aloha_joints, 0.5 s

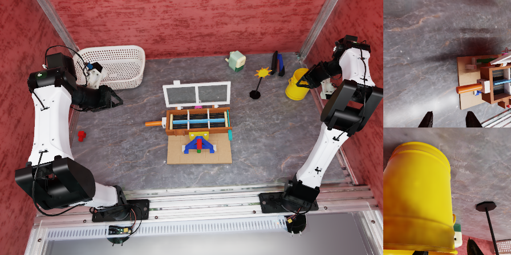R joints -26 128 118 -69 -27 115, 463 -443 120, 35 33 -88, -67 74 0, 35. L joints 13 83 87 -76 31 10, 308 285 243, 37 -44 -82, -12 -90 42, 33. Camera -133 34 831, 49 0 -87, -5 -100 -2
[0.234, 1.448, 1.517, -1.328, 0.540, 0.180, 0.37, -0.453, 2.241, 2.064, -1.199, -0.479, 2.006, 0.40]

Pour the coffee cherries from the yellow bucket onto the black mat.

[0.234, 1.448, 1.517, -1.328, 0.540, 0.180, 0.38, -0.446, 2.241, 2.049, -1.190, -0.469, 2.006, 0.40]
